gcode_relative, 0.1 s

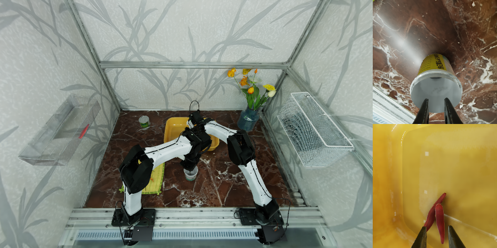R 451 61 35, 16 54 -82, 11 -84 -53, 25. L 216 33 108, -1 0 -100, 82 -57 -1, 18. Camera -128 59 868, 64 -1 -76, 0 -100 0

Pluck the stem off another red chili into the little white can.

T1 G91 G1 X0.0 Y0.0 Z0.0 A0.0 B0.0 C0.0 S25.8
T2 G91 G1 X0.3 Y-0.2 Z-1.3 A0.2 B0.1 C0.0 S19.0
